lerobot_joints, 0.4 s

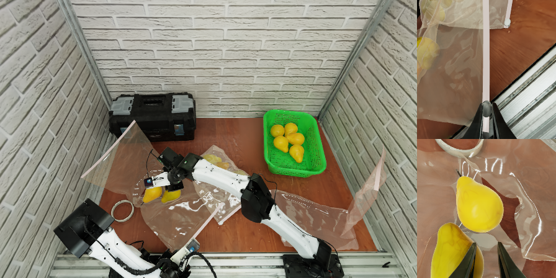R joints 59 153 143 -51 -9 -51, 299 244 54, 11 50 -86, 91 30 29, 29. L joints -124 70 26 -60 -42 -82, 36 157 53, 65 -23 -72, -61 -72 -32, 12. Camera -127 67 883, 63 -1 -78, -1 -100 0
{"right_j1.pos": 59.0, "right_j2.pos": 152.7, "right_j3.pos": 143.5, "right_j4.pos": -51.3, "right_j5.pos": -9.1, "right_j6.pos": -51.4, "right_grip.pos": 32, "left_j1.pos": -123.8, "left_j2.pos": 70.3, "left_j3.pos": 26.5, "left_j4.pos": -59.6, "left_j5.pos": -42.4, "left_j6.pos": -82.1, "left_grip.pos": 13}

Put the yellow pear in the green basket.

{"right_j1.pos": 58.3, "right_j2.pos": 152.6, "right_j3.pos": 141.9, "right_j4.pos": -54.6, "right_j5.pos": -9.4, "right_j6.pos": -52.0, "right_grip.pos": 31, "left_j1.pos": -123.8, "left_j2.pos": 70.3, "left_j3.pos": 26.5, "left_j4.pos": -59.5, "left_j5.pos": -42.4, "left_j6.pos": -82.0, "left_grip.pos": 9}
